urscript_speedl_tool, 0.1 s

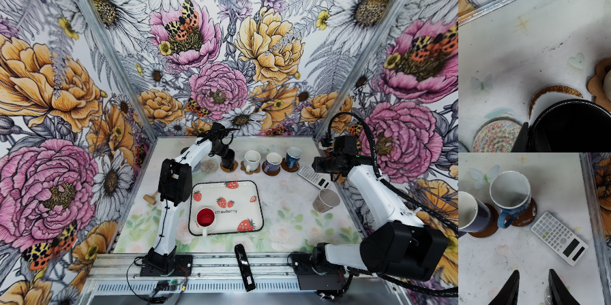R 412 597 427, 4 83 56, 100 0 -7, 32. L -37 696 596, 23 86 45, 89 -1 -45, 8. Camera 794, 0 76 65, 100 0 0

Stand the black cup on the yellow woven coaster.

speedl(in_tool([0.000, 0.000, 0.000, 0.00, 0.00, 0.00]), a=5) # right
rq_move(167) # right
speedl(in_tool([0.000, 0.000, 0.000, 0.00, 0.00, 0.00]), a=5) # left
rq_move(255) # left
